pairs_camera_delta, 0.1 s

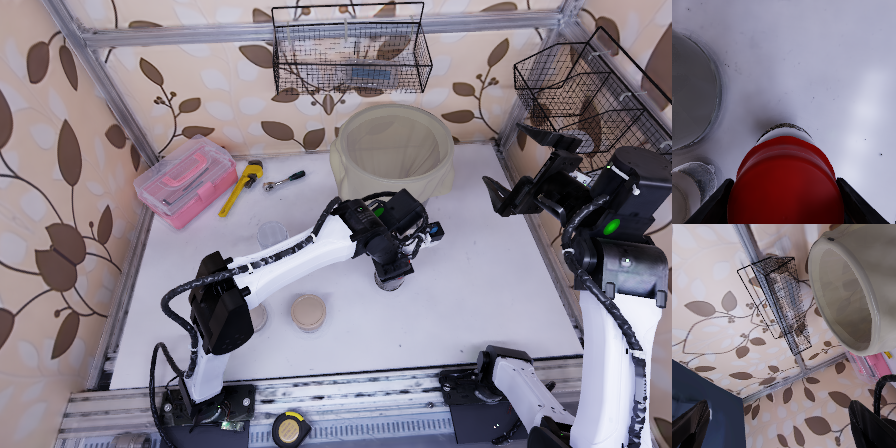R 279 -111 586, -41 -64 65, -30 77 57, 92. L 131 79 791, 37 32 87, 28 86 -43, 63. Camera 871, -2 -56 -83

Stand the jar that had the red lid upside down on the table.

R: position x=-13 y=+8 z=+1 rotation rx=-0.2 ry=-1.8 rz=-2.7 grip=+1 | L: position x=-28 y=-37 z=-59 rotation rx=+14.5 ry=+15.5 rz=+16.6 grip=-41
